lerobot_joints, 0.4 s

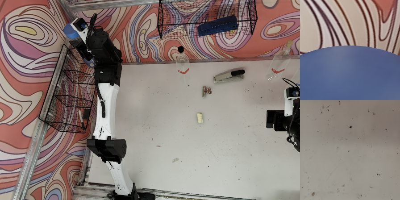R joints 5 69 65 -44 3 1, 338 -286 244, 68 1 -74, 3 -100 2, 93. L joints 1 120 137 -11 -60 8, 526 451 503, 49 87 4, 87 -49 -5, 60. Camera -7 2 1064, 43 23 -88, 10 -97 -21
{"right_j1.pos": 4.7, "right_j2.pos": 68.6, "right_j3.pos": 65.5, "right_j4.pos": -43.7, "right_j5.pos": 2.9, "right_j6.pos": 1.2, "right_grip.pos": 100, "left_j1.pos": 0.5, "left_j2.pos": 119.9, "left_j3.pos": 137.4, "left_j4.pos": -11.5, "left_j5.pos": -60.0, "left_j6.pos": 7.7, "left_grip.pos": 65}

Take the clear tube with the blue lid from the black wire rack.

{"right_j1.pos": 10.6, "right_j2.pos": 75.2, "right_j3.pos": 83.1, "right_j4.pos": -71.0, "right_j5.pos": 2.3, "right_j6.pos": 2.2, "right_grip.pos": 100, "left_j1.pos": -7.1, "left_j2.pos": 107.4, "left_j3.pos": 124.4, "left_j4.pos": -16.3, "left_j5.pos": -54.5, "left_j6.pos": 1.7, "left_grip.pos": 48}
